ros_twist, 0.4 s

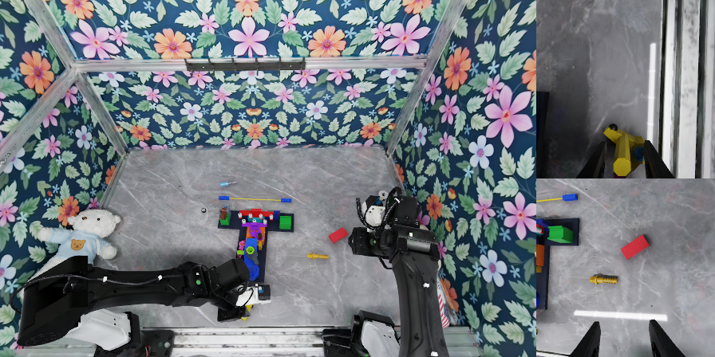R 217 -305 178, 45 19 -87, 0 -98 -22, 44. L 86 6 38, -4 -45 -89, -100 -3 6, 34. Camera -119 -67 883, 62 1 -78, 0 -100 -1

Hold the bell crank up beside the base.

right_twist: {linear: {x: 0.000, y: 0.000, z: 0.000}, angular: {x: 0.00, y: 0.00, z: 0.00}}
right_gripper: {position: 0.044}
left_twist: {linear: {x: 0.000, y: 0.000, z: -0.001}, angular: {x: 0.00, y: 0.00, z: 0.00}}
left_gripper: {position: 0.033}
